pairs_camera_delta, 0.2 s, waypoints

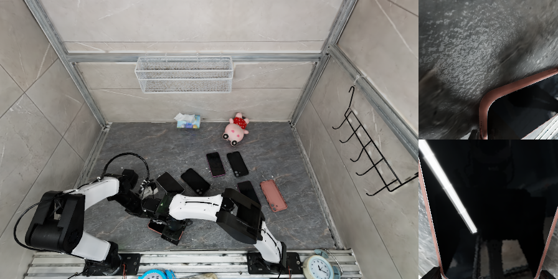R -123 374 812, 2 67 74, 38 -69 61, 72. L -255 327 851, 49 70 52, 79 -10 -61, 12. Camera 888, 0 -64 -77

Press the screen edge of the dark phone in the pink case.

R: position x=+15 y=+19 z=+17 rotation rx=-1.0 ry=+3.5 rz=-2.9 grip=-1 | L: position x=+0 y=+2 z=+0 rotation rx=-0.5 ry=+0.3 rz=-0.3 grip=-1
